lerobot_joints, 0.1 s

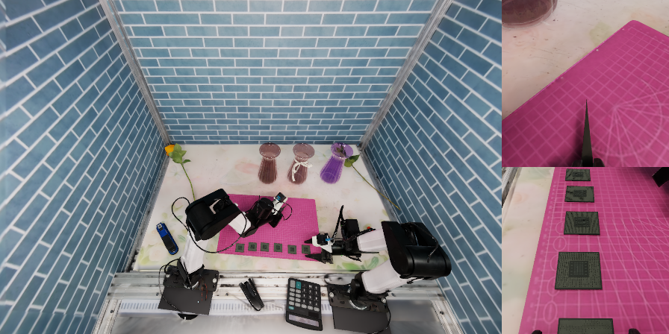R joints 3 91 15 -4 -64 -82, 156 -144 16, 2 91 -42, 100 0 4, 51. L joints -47 113 39 43 -2 -1, 319 -26 26, 61 -60 -51, -70 -71 0, 6. Camera -149 59 887, 63 7 -77, 10 -99 0
{"right_j1.pos": 3.3, "right_j2.pos": 90.9, "right_j3.pos": 14.5, "right_j4.pos": -3.6, "right_j5.pos": -64.4, "right_j6.pos": -81.6, "right_grip.pos": 55, "left_j1.pos": -46.8, "left_j2.pos": 112.8, "left_j3.pos": 39.3, "left_j4.pos": 43.3, "left_j5.pos": -1.9, "left_j6.pos": -1.2, "left_grip.pos": 7}

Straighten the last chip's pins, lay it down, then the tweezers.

{"right_j1.pos": 2.9, "right_j2.pos": 84.6, "right_j3.pos": 14.0, "right_j4.pos": -10.8, "right_j5.pos": -65.3, "right_j6.pos": -83.4, "right_grip.pos": 55, "left_j1.pos": -47.1, "left_j2.pos": 115.7, "left_j3.pos": 39.2, "left_j4.pos": 47.1, "left_j5.pos": -2.8, "left_j6.pos": -2.0, "left_grip.pos": 0}
